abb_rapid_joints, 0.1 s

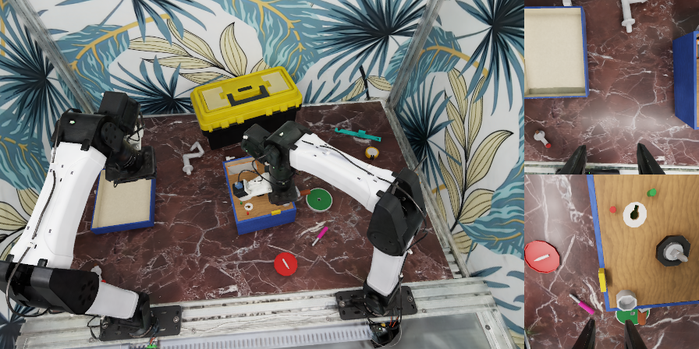R joints 44 103 96 -80 1 -51, 250 -71 167, 3 2 -100, 100 7 3, 26. L joints -13 84 98 -87 -3 -17, 285 251 271, 28 -1 -96, 7 -100 3, 45. Camera -139 -7 882, 55 -3 -84, -8 -100 -1
T_ROB_R: MoveAbsJ [43.7,103.1,95.7,-80.0,1.4,-50.5], vmax, fine, tool0;
T_ROB_R: g_MoveTo 26.3;
T_ROB_L: MoveAbsJ [-12.6,84.3,98.2,-87.0,-2.7,-17.2], vmax, fine, tool0;
T_ROB_L: g_MoveTo 44.7;

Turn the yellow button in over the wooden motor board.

T_ROB_R: MoveAbsJ [44.8,104.3,96.4,-81.4,0.9,-54.4], vmax, fine, tool0;
T_ROB_R: g_MoveTo 26.6;
T_ROB_L: MoveAbsJ [-7.2,72.7,92.3,-80.1,-3.7,-6.7], vmax, fine, tool0;
T_ROB_L: g_MoveTo 43.6;
